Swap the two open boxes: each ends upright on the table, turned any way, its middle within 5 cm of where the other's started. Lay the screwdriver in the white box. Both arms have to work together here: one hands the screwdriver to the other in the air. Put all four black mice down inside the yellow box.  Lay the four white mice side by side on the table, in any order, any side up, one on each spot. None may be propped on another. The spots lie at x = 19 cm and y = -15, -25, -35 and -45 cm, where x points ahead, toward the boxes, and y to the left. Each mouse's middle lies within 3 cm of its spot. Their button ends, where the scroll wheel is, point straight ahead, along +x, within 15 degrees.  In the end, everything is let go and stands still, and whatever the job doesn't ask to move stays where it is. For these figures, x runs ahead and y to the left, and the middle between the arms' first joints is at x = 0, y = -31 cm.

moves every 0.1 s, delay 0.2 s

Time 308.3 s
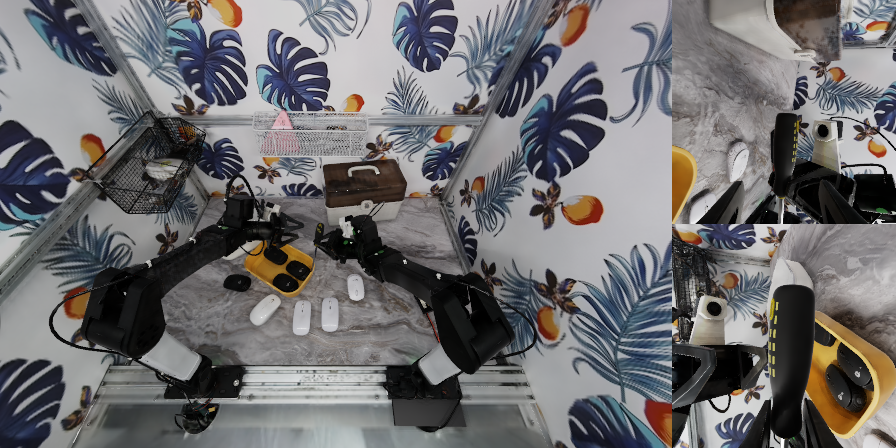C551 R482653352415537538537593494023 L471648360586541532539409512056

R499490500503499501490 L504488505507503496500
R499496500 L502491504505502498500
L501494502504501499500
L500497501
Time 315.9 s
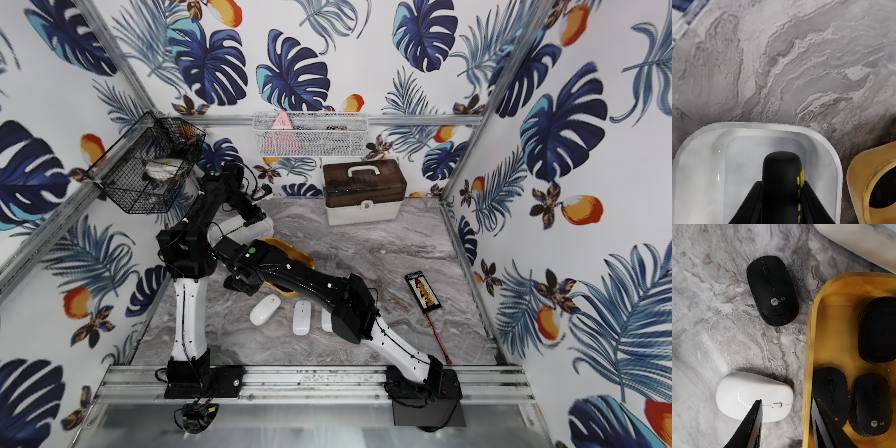C551 R435671327471593523546492588035 L422675396526594524565501424028

R519513506500503490500 L492506496498503502490
R519514505500503490500 L492506495498502502490
R518513504500503491500 L493506495498501502490
R516512503499503492500 L493506495
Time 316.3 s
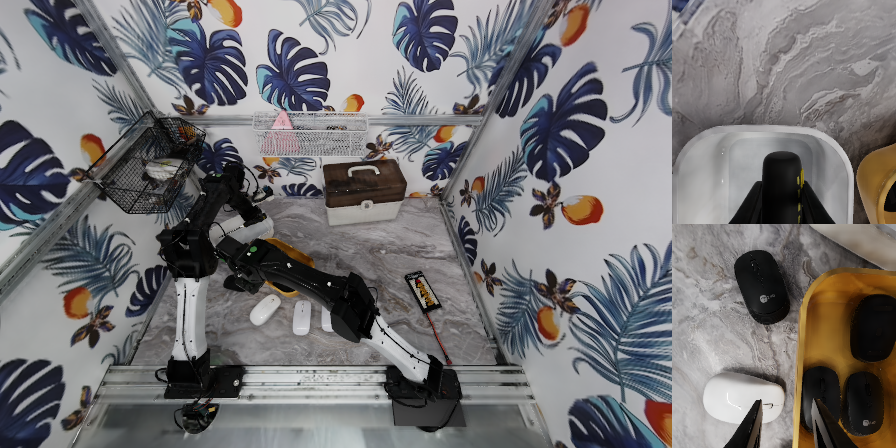C551 R436672329474593525546490588035 L422677397525594524562503421028

R513512502499502493500 L494505495
R510511500498501494500 L496502497
R505506499499501497500 L498500498
hold
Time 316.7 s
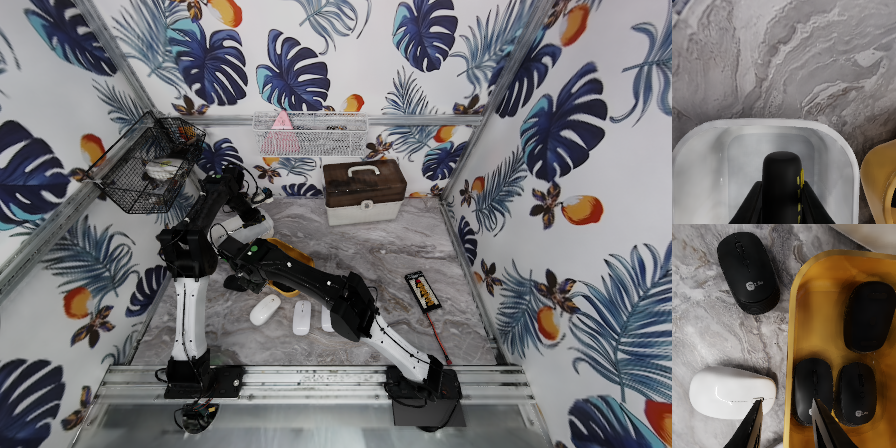C551 R439674330479594526547487587035 L420678396524594522561503421028

R498494500 L501499498
R497494500 L501497500
R498494500 L501496500
R498494500 L501495501
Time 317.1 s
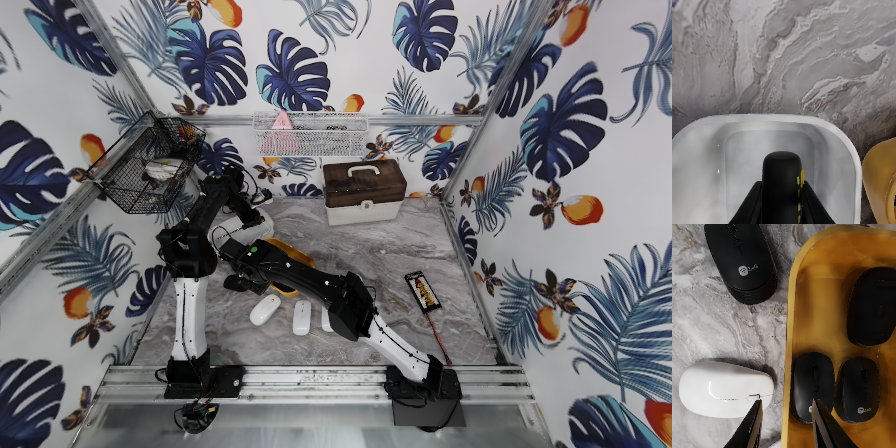C551 R441676330483595525547486587035 L420680395524595521561502421028

R498495501 L501495501
R498495501 L501495501
R498495500 L501495501
R498495500 L501495501
R499495500 L501495501
R500496500 L501495501
R500496500 L501496501
